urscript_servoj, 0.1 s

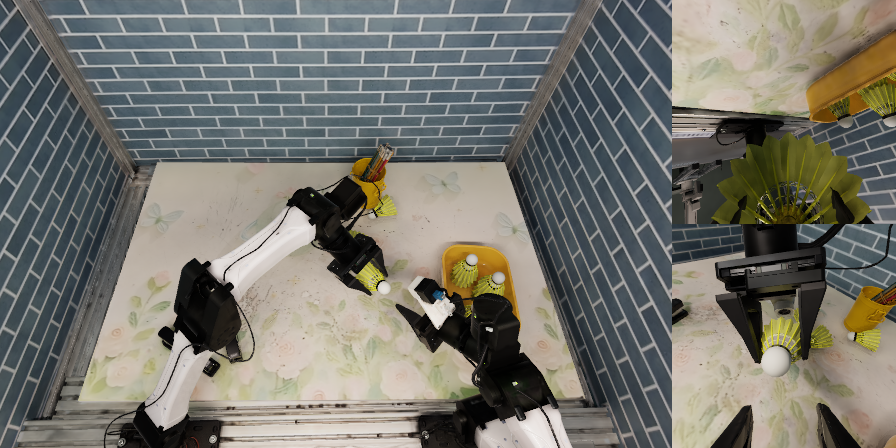R joints 15 26 28 -26 -25 -20, 207 -179 205, 69 61 -38, 70 -70 15, 43. L joints -45 131 126 -71 44 -88, 270 -118 170, -36 -62 -70, 67 -69 27, 49. Camera -107 -22 926, 57 -2 -82, -2 -100 1
servoj([0.2584, 0.4533, 0.4846, -0.4582, -0.4282, -0.3546]) # right
rq_move(137) # right
servoj([-0.7789, 2.2846, 2.2072, -1.2409, 0.7641, -1.5379]) # left
rq_move(119) # left

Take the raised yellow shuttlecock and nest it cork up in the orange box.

servoj([0.2111, 0.4801, 0.4372, -0.3110, -0.5483, -0.4084]) # right
rq_move(135) # right
servoj([-0.7813, 2.2787, 2.1917, -1.2291, 0.8155, -1.6527]) # left
rq_move(137) # left
